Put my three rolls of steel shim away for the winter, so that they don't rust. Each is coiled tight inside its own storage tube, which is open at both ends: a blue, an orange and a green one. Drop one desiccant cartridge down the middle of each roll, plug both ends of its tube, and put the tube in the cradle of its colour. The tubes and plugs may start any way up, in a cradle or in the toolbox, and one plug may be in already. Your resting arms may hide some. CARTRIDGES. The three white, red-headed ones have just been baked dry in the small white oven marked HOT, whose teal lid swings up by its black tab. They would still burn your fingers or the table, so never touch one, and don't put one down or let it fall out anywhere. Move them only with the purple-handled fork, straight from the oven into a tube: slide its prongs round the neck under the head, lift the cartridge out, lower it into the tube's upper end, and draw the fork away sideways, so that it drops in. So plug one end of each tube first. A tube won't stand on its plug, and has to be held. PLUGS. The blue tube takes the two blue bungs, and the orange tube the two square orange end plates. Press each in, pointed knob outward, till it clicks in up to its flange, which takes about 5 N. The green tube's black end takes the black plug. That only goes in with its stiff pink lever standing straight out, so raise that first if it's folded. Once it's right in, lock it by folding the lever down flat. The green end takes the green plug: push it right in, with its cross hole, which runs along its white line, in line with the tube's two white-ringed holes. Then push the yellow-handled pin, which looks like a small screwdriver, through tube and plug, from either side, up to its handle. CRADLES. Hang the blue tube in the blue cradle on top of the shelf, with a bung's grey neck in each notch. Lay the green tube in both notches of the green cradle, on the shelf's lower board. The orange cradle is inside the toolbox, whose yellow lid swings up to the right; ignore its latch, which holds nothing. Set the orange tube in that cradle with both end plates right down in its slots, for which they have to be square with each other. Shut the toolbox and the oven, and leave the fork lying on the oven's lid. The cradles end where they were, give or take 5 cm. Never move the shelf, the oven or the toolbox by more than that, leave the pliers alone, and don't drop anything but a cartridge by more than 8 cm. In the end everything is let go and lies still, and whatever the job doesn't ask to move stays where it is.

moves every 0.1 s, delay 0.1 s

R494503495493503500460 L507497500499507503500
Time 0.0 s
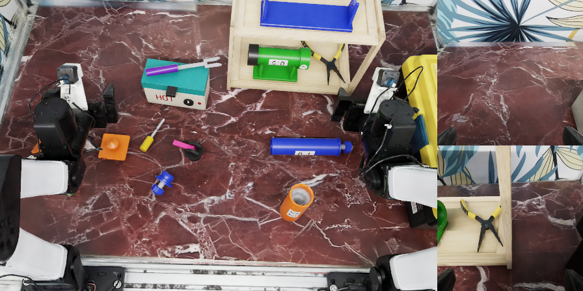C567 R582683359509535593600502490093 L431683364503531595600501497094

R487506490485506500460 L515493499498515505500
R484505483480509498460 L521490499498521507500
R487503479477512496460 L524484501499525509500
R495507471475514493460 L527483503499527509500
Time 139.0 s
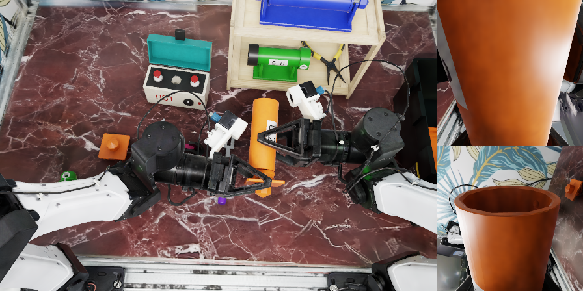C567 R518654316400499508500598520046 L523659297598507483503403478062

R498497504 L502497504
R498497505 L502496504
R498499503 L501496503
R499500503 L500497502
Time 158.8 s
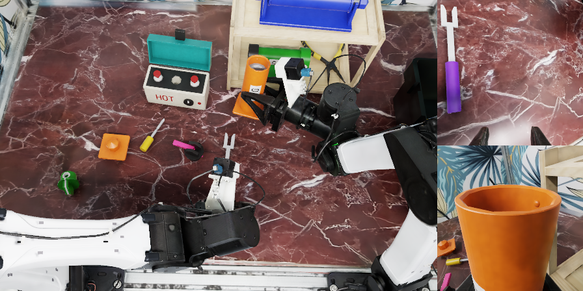C567 R518672356417506555556516582046 L514686296544571555590464474039

R498493505515502496490 L475523513517484521500
R496489502510500499490 L476519512515486519500
R496488500508499501490 L477514511513489516500
R495489499506498501490 L479511509511491514500
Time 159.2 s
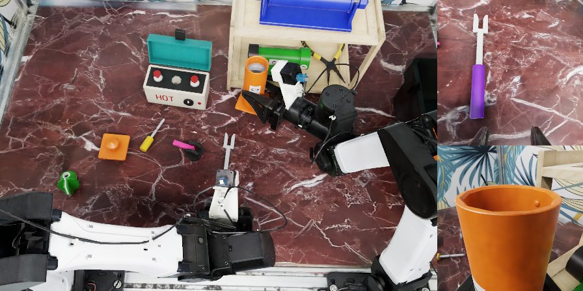C567 R519673358420506559559504580046 L511692299526568568597481482039

R495490498505498502490 L480510508510493513500
R495493498503498501490 L481510506509494513500
R497496498 L482510505509495513500
R499499499 L483510505509495513500
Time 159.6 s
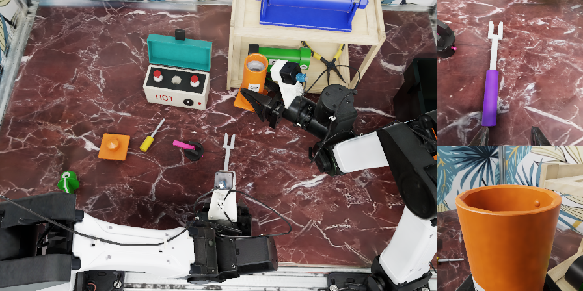C567 R518671358419503559559500581046 L508695301518565574598487488039

L484509504508496513500
L485507503507497511500
L486504502505498510500
L487503502504498509500
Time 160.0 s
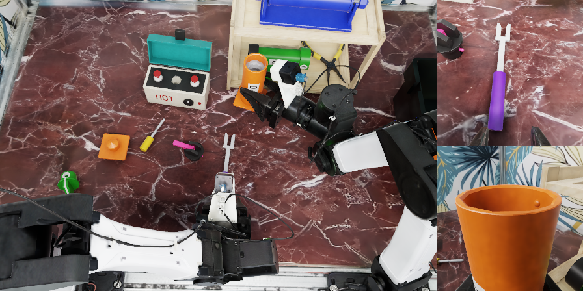C567 R517671358419503559559500581046 L507696301513562577599491490039

L488504501504499509500
L488504501504499509500
L488504501504499509500
L490504501503499508500
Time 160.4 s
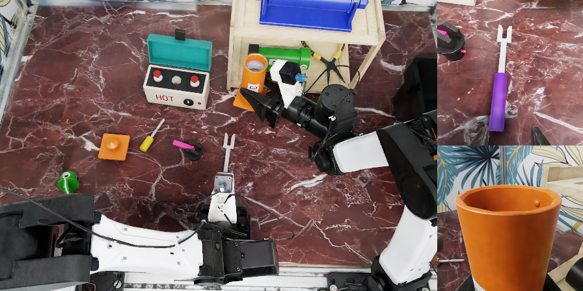C567 R517671358419503558558500581046 L506696302512561578599492491039

L492503501502500506500
L496501500501500503500
L498500500
hold
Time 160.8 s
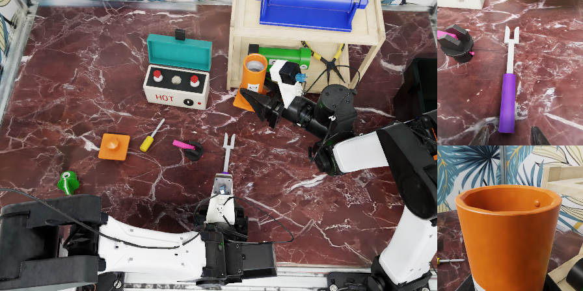C567 R517671358419503558558500581046 L504697302508560580600498491039

hold
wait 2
L500506509498502501490
L499510517497503501490
L499514520495504502494
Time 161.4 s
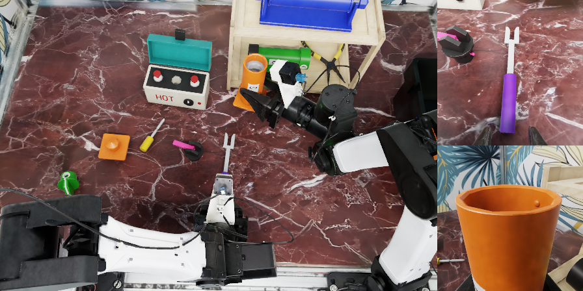C567 R517671358419503558558500581046 L504697303508560580600499490032

L499515520494504501500
L503511511495505500500
L505511507496505499500
L504511506497504499500
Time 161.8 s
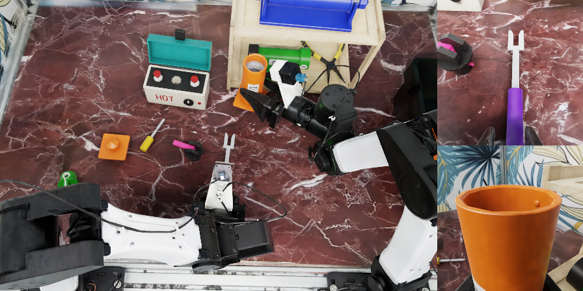C567 R517671358419503558558500581046 L504700309508562578599501489029

L502512507497503499500
L501513507497502500500
L501512506497502500500
L501511506497501499500
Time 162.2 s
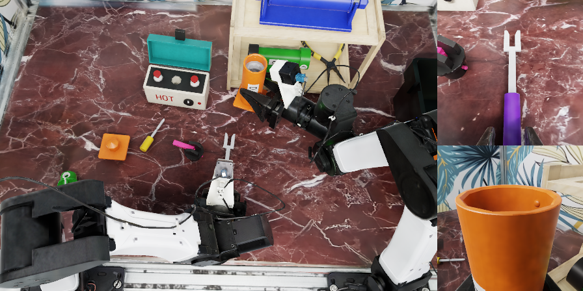C567 R517671358419503558558500581046 L504701311509562578599501487029

L501511507497501499500
L501510505497501499500
L500509503497501499500
L500507501498502499500
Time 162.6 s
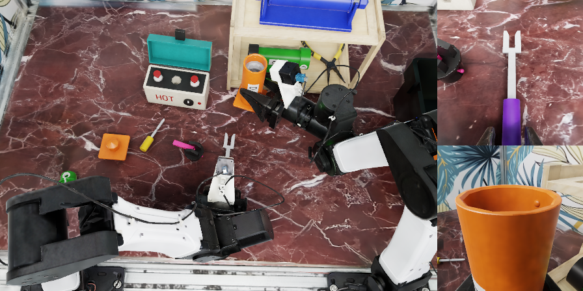C567 R517671358419503558558500581046 L505703312509562578599501488029

L500506500
L499507500
L499506501
L499505501
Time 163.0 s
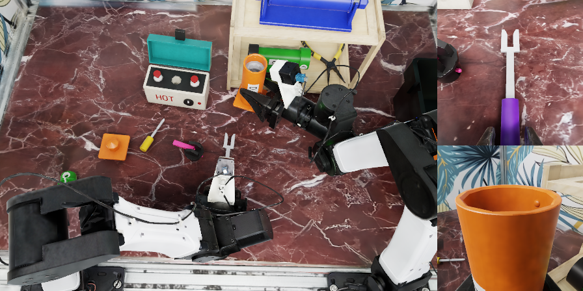C567 R517671358419503558558500581046 L505704312510563577599501486029

L500504500498500500471
L501502499499500500471
L500501499499500500485
L500501499499500500485
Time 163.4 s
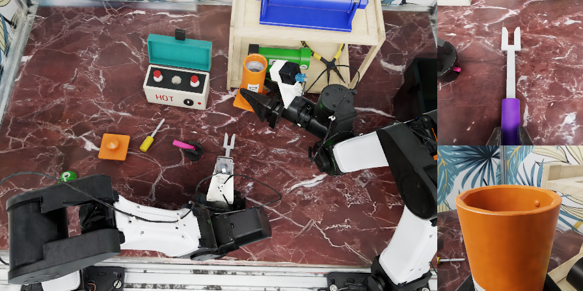C567 R517671358419503558558500581046 L505704313510564577599500486016

L500501499499500500485
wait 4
L500495499
L501489499
L500480500
L500472501
L496459508502499499490
L493449516504499498490
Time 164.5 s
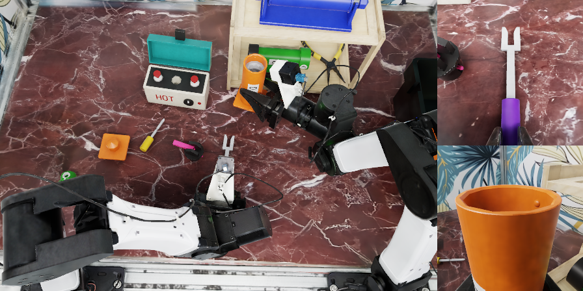C567 R517671358419503558558500581046 L504702312509566574599503485016

L491450519505499499490
L484454521504500502490
L480459522503501505490
L475460524503502506490
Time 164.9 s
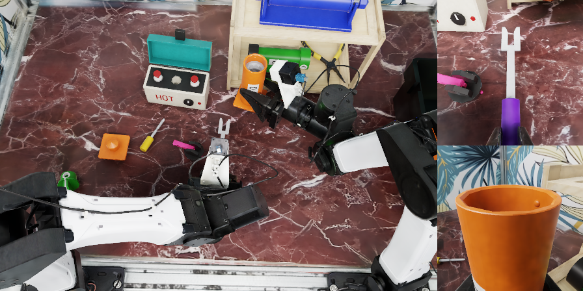C567 R517671358419503558558500581046 L501691317508565575599502487016

L483467518504502504490
R496499498501499500490 L481468515503504505490
R493499496501498500490 L476469515501505506490
R491500495500497501490 L468466518500505507490
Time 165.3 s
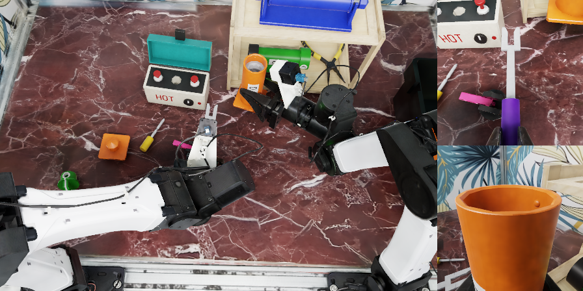C567 R517671358419503558558500581046 L494685323505566575599508486016

R491500495500497501490 L475471514502503505490
R493500496 L475476509501505505490
R495500498 L470480507499506505490
R496500498 L462479508498507505490
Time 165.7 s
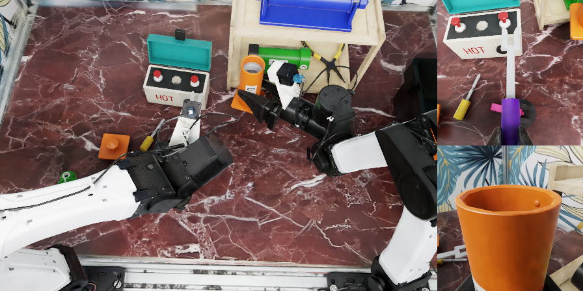C567 R516671357418503557557500582046 L485679328503568573598513483016

R496500498 L469482505500505504490
R496500498 L471488500499507502490
R496499499 L468494498499508501490
R497500499 L459494499498508499490
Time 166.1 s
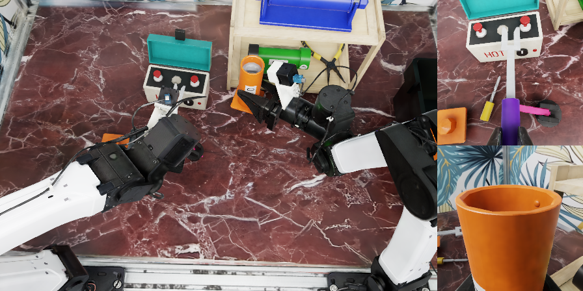C567 R516671357418503557557501582046 L474675330504571570597515479016

L472490500501506498490
L477491500505507493490
L474496500507507489490
L475496502508505488490
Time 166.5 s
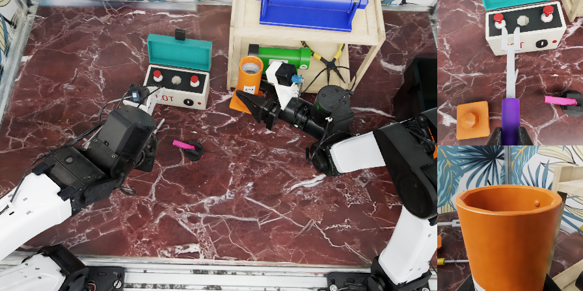C567 R515671357417502556556501583046 L461675330508573568597511477016

L488491508512505488490
L502491513513507489490
L505494514511506492490
L504491515511504495490
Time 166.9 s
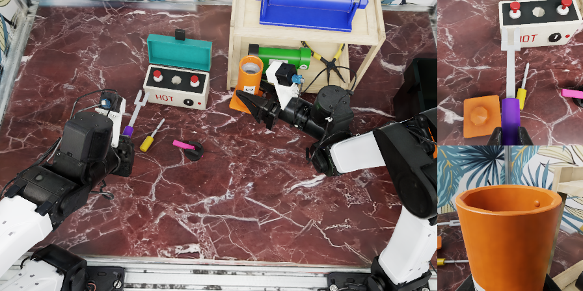C567 R515671357417502556556501583046 L454679329516571569597501476016

L508487516511504496490
L507490516510502497490
L504493515509501498490
L503494514509500498490
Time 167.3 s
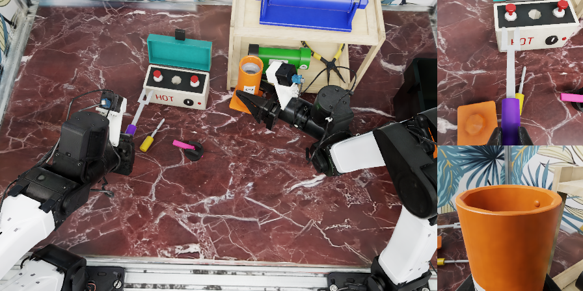C567 R515671357417502556556501583046 L455681331520569569596499473016

L502493514509500498490
L503493515509500499490
L502492515509500499490
L502493515509500499490
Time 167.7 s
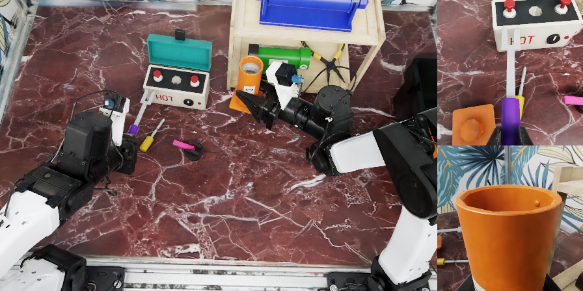C567 R515671357417502556556501583046 L456684333520569569596499473016

L502493514509499498490
L502493514509499498490
L502490513509499498490
L502490514509499498490
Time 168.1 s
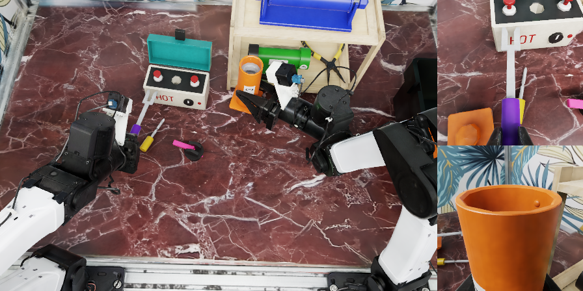C567 R515671357417502556556501583046 L456686334520569569596499473016

L502490514508499498490
L501490512508499499490
L500489510508500499490
L500487509508500499490
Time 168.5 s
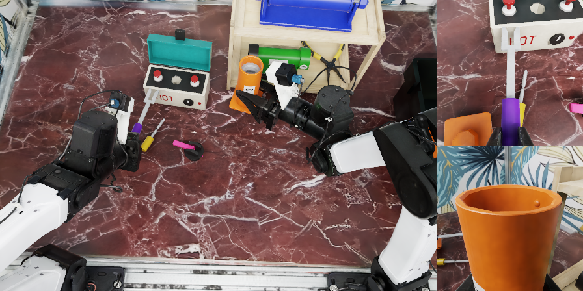C567 R515671357417502556556501583046 L457688335520569570596499473016

L500487509508500499490
L500487509508499499490
L500487509508499499490
L500488508507499499490
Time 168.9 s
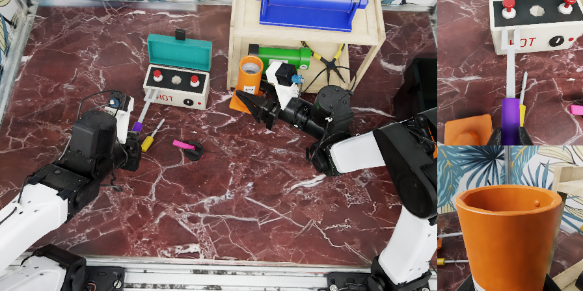C567 R515671357417502556556501583046 L457687336521567571596499473016

L500491506505499499490
L499493504504499500490
L499496502
L498498500
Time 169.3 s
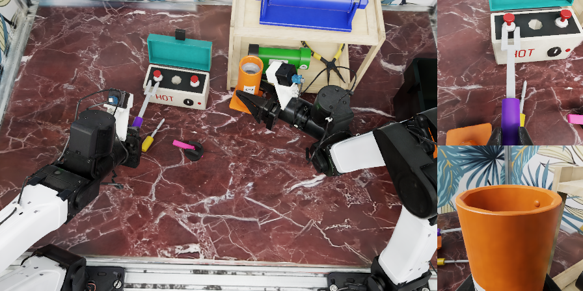C567 R515671357417502556556501583046 L457685338521564574596499473016

hold
hold
hold
L500502499
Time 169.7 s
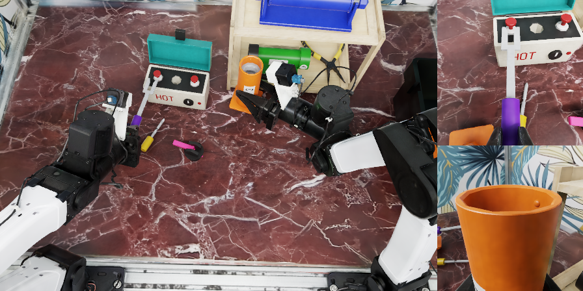C567 R515671357417502556556501583046 L457684338521563575596500473016

L500502499
L500502499
L500502499
hold
L501504502
L502507504
L502509506
L503508507500500499490
L503504508
L503503509
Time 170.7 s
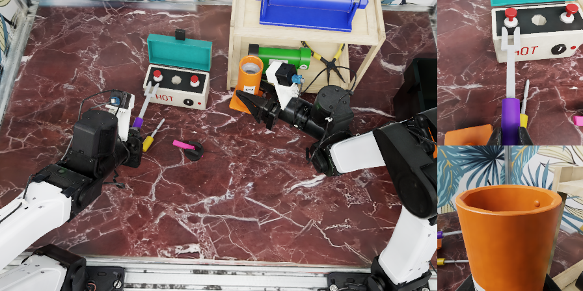C567 R515671357417502556556501583046 L457687339520565574596500474016

L503503509
L503503507
L503501505
L503499504
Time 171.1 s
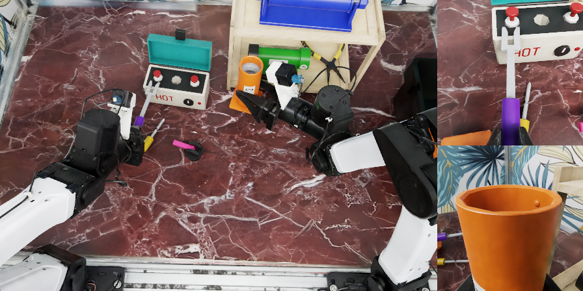C567 R515671357417502556556501583046 L457689340520564574597500474016

L503499503
L502500502
L502500502
L502500501
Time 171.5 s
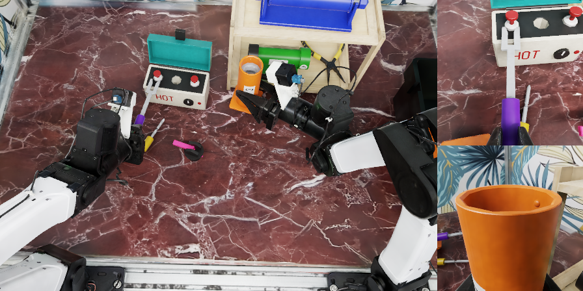C567 R515671357417502556556501583046 L457689341520563575597500474016

hold
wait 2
L501499502
L502499503
L503499506
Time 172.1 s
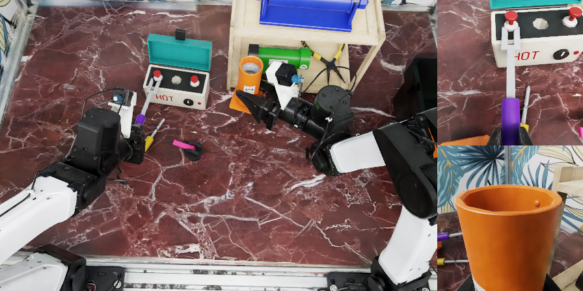C567 R515671357417502556556501583046 L458689341520563575597500474016

L503497509
L504496510
L504495511500499500490
L503495508
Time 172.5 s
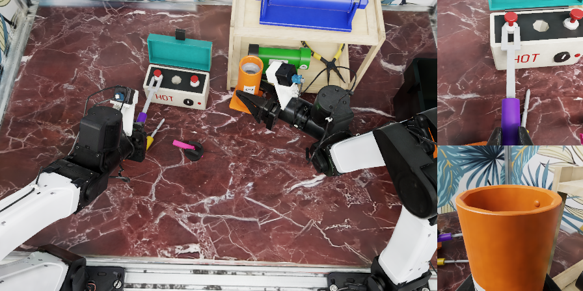C567 R515671357417502556556501583046 L458689343520563575597500474016

L502497506
L502498503
L502497502
L502497501
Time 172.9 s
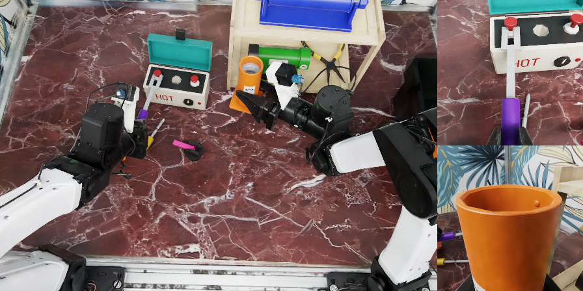C567 R515671357417502556556501583046 L459689344520563575597500474016

L502497501
L501498501
L500498501
hold
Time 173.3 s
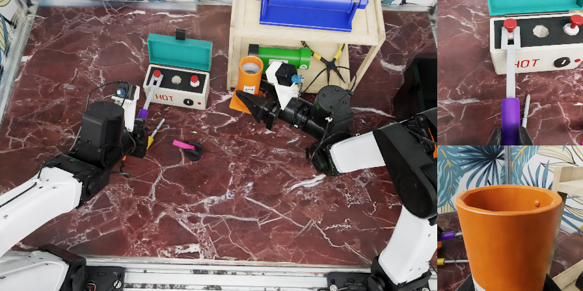C567 R515671357417502556556501583046 L459689345520563575597500474016

hold
hold
L501498505
L502498508
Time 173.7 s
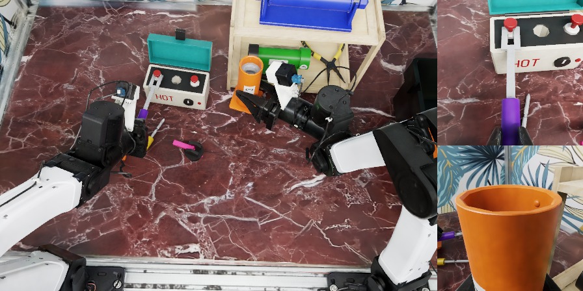C567 R515671357417502556556501583046 L459689345520564575597500474016

L502498508
L502499507500499500490
L502499507
L502499507
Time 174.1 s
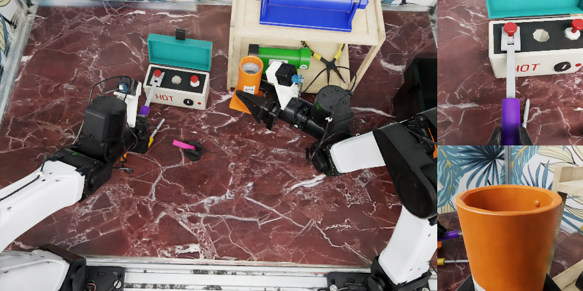C567 R515671357417502556556501583046 L460688347520564574597499475016

L501499508
L501499509
L500499507
L500499504
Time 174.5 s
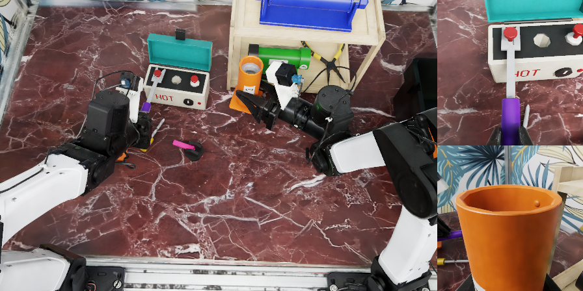C567 R515671357417502556556501583046 L461688349519564574597499475016

hold
hold
hold
hold
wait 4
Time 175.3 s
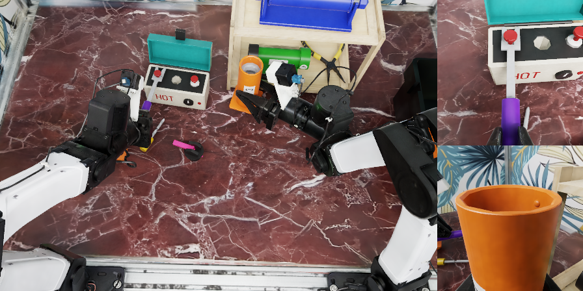C567 R515671357417502556556501583046 L461688350519564574597499475016

hold
hold
hold
L499499499
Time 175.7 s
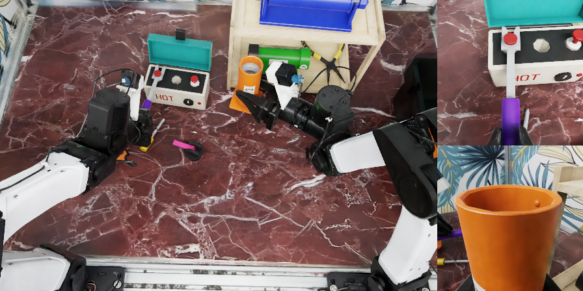C567 R515671357417502556556501583046 L461688350520563575597499475016

L499496499
L499493499
L500490499
L500481499
L500473499
L499468499
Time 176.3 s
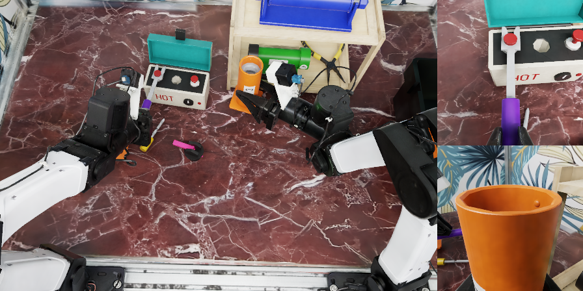C567 R515671357417502556556501583046 L461686350519564574597499475016

L499469498
L499472496
L498473495
L498473494
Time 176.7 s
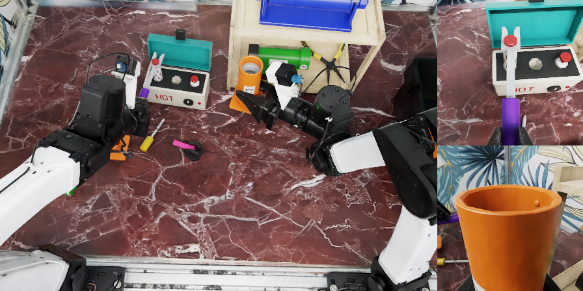C567 R515671357417502556556501583046 L461677351520562576597499475016

L498472494
L497464491
L496456488499501500490
L499449485499502500490
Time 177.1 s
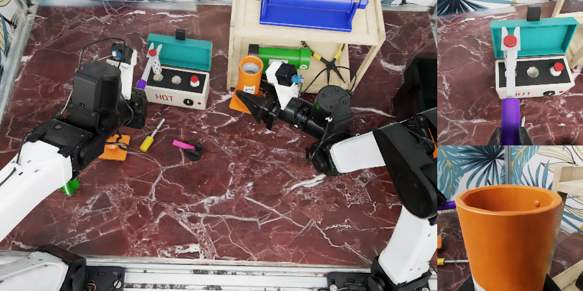C567 R515671357417502556556501583046 L461667351519563576597500475016

L502448483498504500490
L507453481497505501490
L512458478495506501490
L517462476495507501490
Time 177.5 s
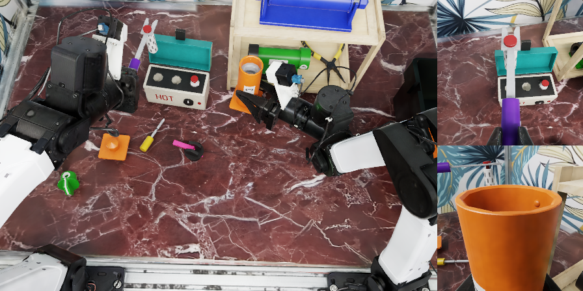C567 R515671357417502556556501583046 L462649350521560577596500474016

L520462477495506501490
L526467478495506501490
L529473480495505502490
L532484482495504503490
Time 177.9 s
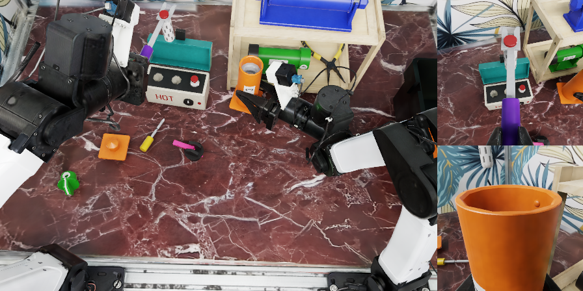C567 R515671357417502556556501583046 L471634345529559575594499465016

L532489483495503503490
L521495487496501502490
L521496489497500502490
L525496489498500502490
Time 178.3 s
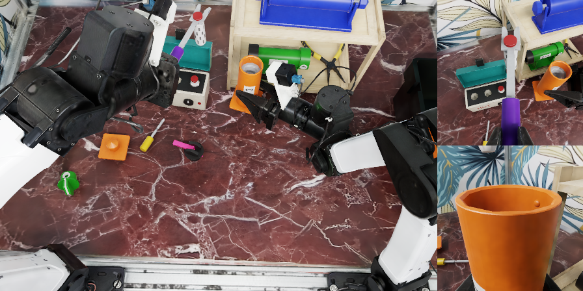C567 R515671357417502556556501583046 L483629340533561572591499458017

L524495490
L525498490499501501490
L520500491
L522499491499500500490
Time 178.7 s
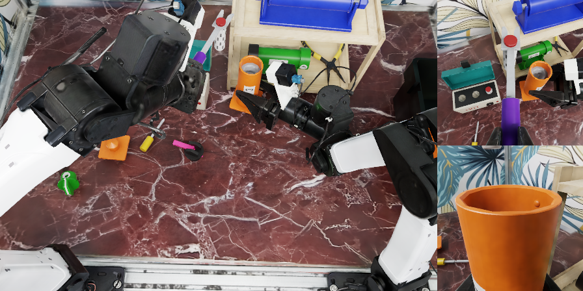C567 R515671357417502556556501583046 L493629337535563570589500455017

L514499494
L510499495500499500490
L508499495
L511498495500500500490
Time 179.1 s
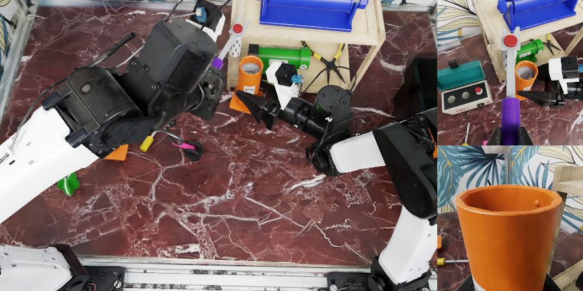C567 R515671357417502556556501583046 L499630335536563569589500454017

L510498496
L508497497
L507497496501500500490
L507497496
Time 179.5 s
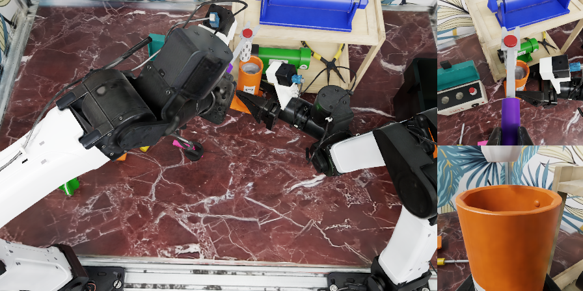C567 R515671357417502556556501583046 L503631334537564568588500453017

L507497497
L507497498
L504495499
L501494500
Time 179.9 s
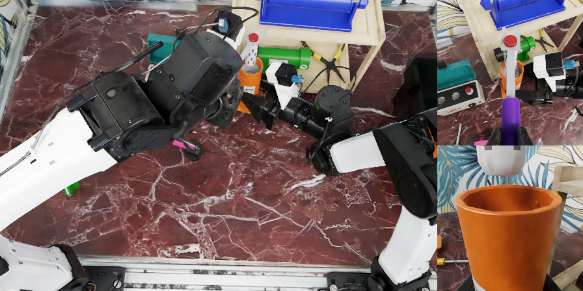C567 R515671357417502556556501583046 L505632333537564567588501452017

L500493500
L500493500
L500493500
L500494499
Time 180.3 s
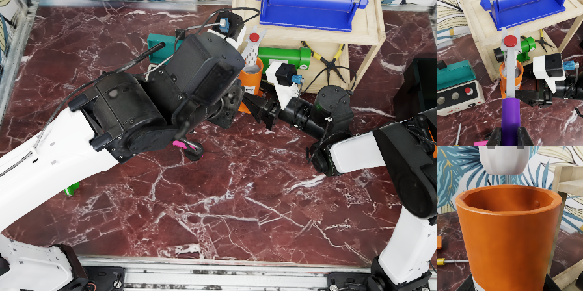C567 R515671357417502556556501583046 L505632333536564568588500452017

L500496499
hold
hold
hold
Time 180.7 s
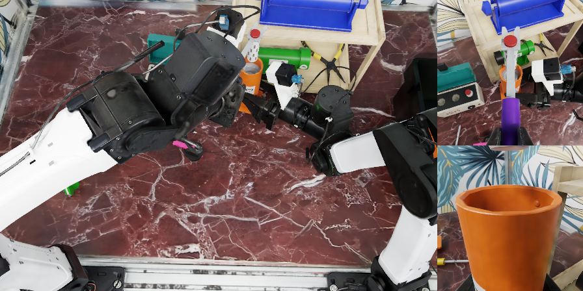C567 R515671357417502556556501583046 L505630333537563569588500453017

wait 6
L499503500
L500506500
L500508501
L500510501
L500513501
L500515501
L500514501
